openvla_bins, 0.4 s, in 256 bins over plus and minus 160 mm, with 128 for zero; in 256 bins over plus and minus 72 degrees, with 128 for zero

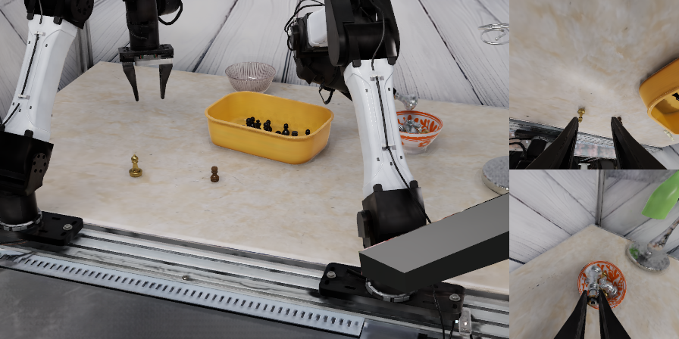R 254 -153 1573, 86 22 47, 35 42 -84, 18. L -206 -150 1597, 4 95 31, 98 -10 18, 43. Camera 731, 0 -88 -47

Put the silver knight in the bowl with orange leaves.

136 152 142 126 129 128 1 128 128 128 128 128 128 116
